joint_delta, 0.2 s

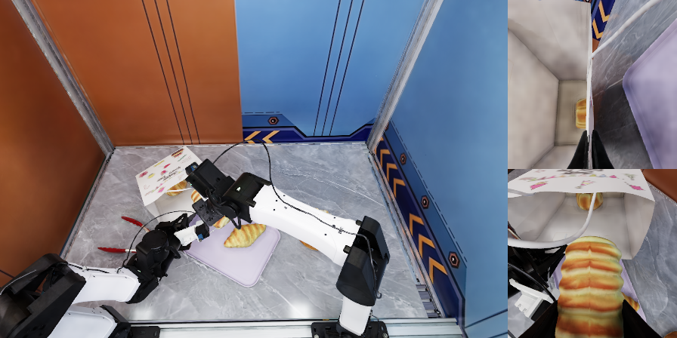R joints 57 101 98 -50 12 10, 281 59 239, 50 36 -79, 66 -75 8, 58. L joints -34 79 11 54 -22 61, 314 160 122, 95 -21 -22, -29 -35 -89, 2. Camera -141 -59 863, 66 0 -75, -2 -100 -1

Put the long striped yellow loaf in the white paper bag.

R499514500516504499499 L500500500500500500498
